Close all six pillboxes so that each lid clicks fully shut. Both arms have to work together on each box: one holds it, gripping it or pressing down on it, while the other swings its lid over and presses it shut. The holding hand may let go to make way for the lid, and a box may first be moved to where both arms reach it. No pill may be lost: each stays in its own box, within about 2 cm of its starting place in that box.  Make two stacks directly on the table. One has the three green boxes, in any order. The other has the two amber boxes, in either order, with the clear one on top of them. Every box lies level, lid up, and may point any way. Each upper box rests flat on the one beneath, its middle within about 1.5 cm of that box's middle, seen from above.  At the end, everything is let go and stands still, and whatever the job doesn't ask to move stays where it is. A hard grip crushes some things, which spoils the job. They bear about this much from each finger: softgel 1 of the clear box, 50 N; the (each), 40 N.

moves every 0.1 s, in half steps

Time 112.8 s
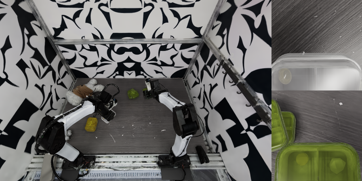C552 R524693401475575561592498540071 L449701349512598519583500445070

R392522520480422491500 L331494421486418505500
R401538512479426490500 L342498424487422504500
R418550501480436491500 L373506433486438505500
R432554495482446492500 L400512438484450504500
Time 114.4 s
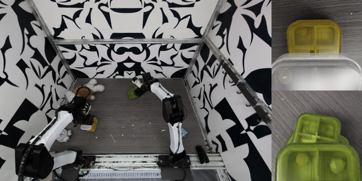C552 R505699407455581537564501577071 L417698336501599517600500495071

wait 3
R500498500501502501500
R499498499501506501500
R497498494501512501500 L500500500
R496498490500518500500
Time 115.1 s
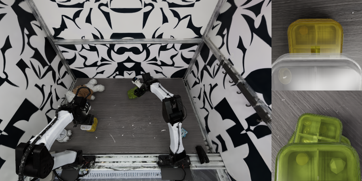C552 R504700406455582536565502576071 L417698336500599516600501495071

R486504500501522499500 L500508508
R477498516504526499500 L500516514
R468504539508526500500 L499530525
R460518554508526500500 L499540531501498499500
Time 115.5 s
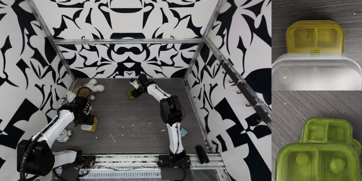C552 R499701406458582539570502571071 L417701337500599514600501495071

R466532560507522499500 L501542533
R475542555504518499500 L501540533506498497500
R491532539503514497500 L501532527507500499500
R499520531504510499500 L501526524507500499500
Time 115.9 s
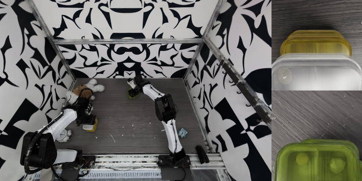C552 R494709412460582540574502568071 L417707339499599514600501495071

R502506523507508499500 L501516518506500497500
R502500520507508499500 L500512514506500497500
R504498518507508499500 L500508511
R504498516506506500500 L501506507
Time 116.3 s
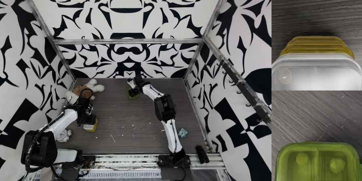C552 R493709413461582541574502567071 L417709340500599515600501495071

R502498514506506500500 L501504507
R502498514504506499500 L503502506
R504500513504506499500 L501504504
R504500510504506499500 L501502504
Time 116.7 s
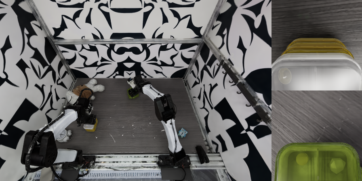C552 R494709414461582543575501566071 L417709341500599516600501496071

R504502507503504500520 L500504503501500499520
R501504504501502499520 L501504501500500500520
R501508499500500500512 L503504500500500500513
R503510497 L501504499
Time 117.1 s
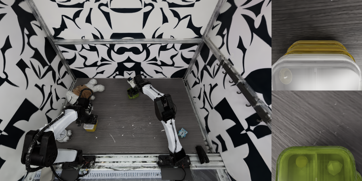C552 R493708415461580545576500565090 L417709342500599517600501496089

R503510494
R504512493
R506512492
R504512490
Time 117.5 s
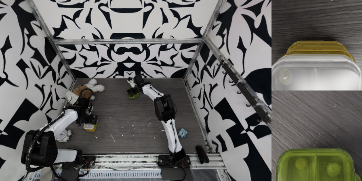C552 R493708416461580546576500565090 L417710342500599517600501496089

R504514490
R504510493
R502504496
hold
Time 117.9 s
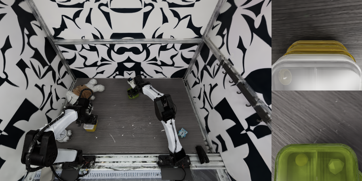C552 R494710415462581545576500565090 L417710342500599517600501496089

hold
R501480499 L499486499
R501462499 L499472499
R501422499 L500444500
R501384501 L501416504
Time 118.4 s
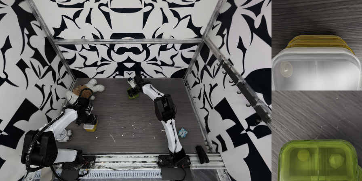C552 R494709414462582543576501565090 L417709340500599514600501496089

R519380482 L501402507
R538394456 L499402499
R544422445 L499424490
R538436456 L499444487
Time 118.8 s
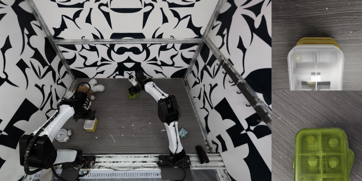C552 R498696408463583542576501565090 L417695343500599517600501496089

R522450479507500502500 L499464487
R510464490506498503500 L499474490
R501464499508498503500 L499478496
R501462501508498503500 L500478500
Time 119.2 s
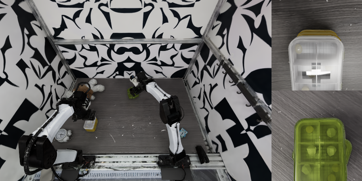C552 R500696406464583541576501565090 L417694341500599514600501496089

R501462501508498503500 L500478503
R500460503508498503500 L500478506507502499500
R500460503508498503500 L500480506507500499500
R500466503507498504500 L501486504
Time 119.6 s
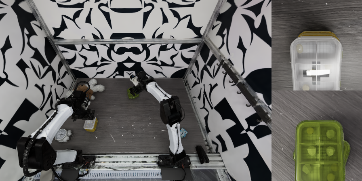C552 R500693406463582543576500565090 L417692342500599516600501496089

R500478503 L501494501
R500492503
hold
R499504501
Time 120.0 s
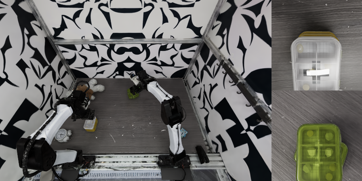C552 R500691407462581544576500566090 L417691342500599517600501496089

R499504501
R499504501
R499504501
R499504501
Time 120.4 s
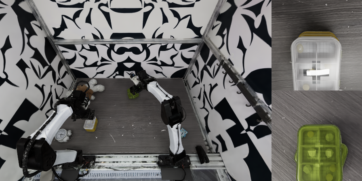C552 R500690407461581544575500566090 L417691342500599517600501496089

R500504500
R500504500
R500504500
R500506500
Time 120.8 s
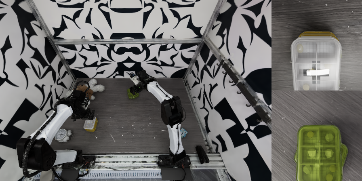C552 R500690407461581544575500566090 L417691342500599517600501496089

R500504500
R500504500
R500506500
R500504500
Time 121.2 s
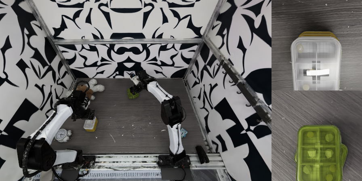C552 R500690407461581544575500566090 L417691342500599517600501496089

R500504500
R500504500
R500504500
R500504500
R500504500
R500504500
R500504500
R500504500
done
